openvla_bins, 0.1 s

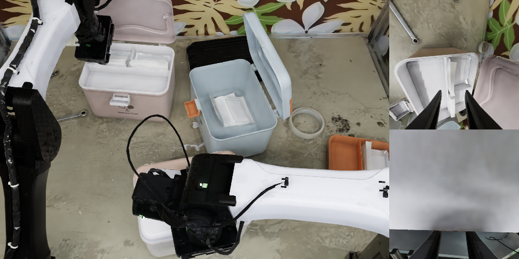R 14 207 640, 0 56 83, 97 -19 13, 42. L -214 -180 845, 3 20 98, 10 -98 20, 42. Camera 789, 0 -54 -84

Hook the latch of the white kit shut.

128 128 128 128 128 128 84 128 128 128 128 128 128 112
